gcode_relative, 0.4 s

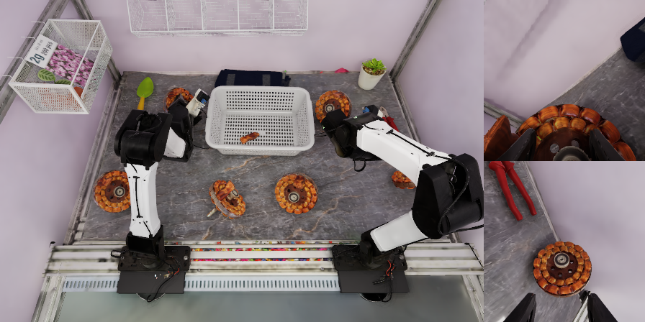R 264 -359 172, 27 -82 -50, -39 -57 72, 44. L 537 258 89, 99 10 -11, -1 -69 -72, 47. Camera -189 42 872, 51 1 -86, 0 -100 -2

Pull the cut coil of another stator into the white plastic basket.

T1 G91 G1 X0.0 Y0.0 Z0.0 A0.0 B0.0 C0.0 S42.5
T2 G91 G1 X-0.7 Y0.4 Z-0.7 A0.0 B0.0 C0.1 S41.6
